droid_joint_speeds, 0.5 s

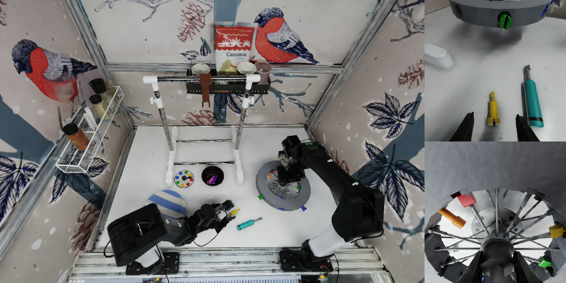R joints 10 95 78 -72 0 3, 296 -256 130, 2 2 -100, 11 -99 -1, 32. L joints -59 89 15 47 4 3, 179 -8 63, 41 -79 -45, -89 -45 -1, 43. Camera -93 87 894, 63 -2 -77, -1 -100 1

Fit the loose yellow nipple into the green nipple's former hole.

[0.00, 0.01, 0.01, 0.00, 0.00, -0.43, 1.00, -0.04, -0.01, -0.05, 0.03, -0.05, -0.04, 0.55]
